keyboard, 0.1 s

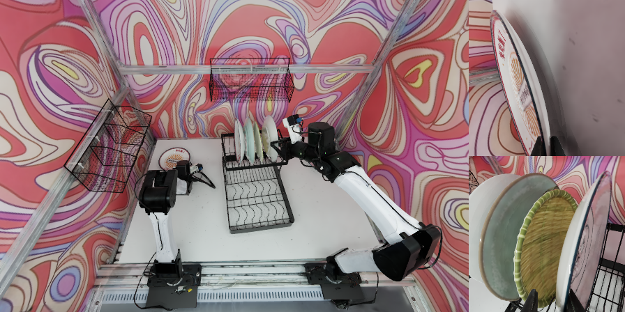R 150 532 497, -63 40 67, 78 27 57, 20. L -314 860 610, -44 49 75, 22 87 -43, 5. Camera 877, -1 77 63, 100 1 0

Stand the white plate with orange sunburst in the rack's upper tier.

R> d4 r4 s7 L> d8 r20 w1 i2 l1 x5
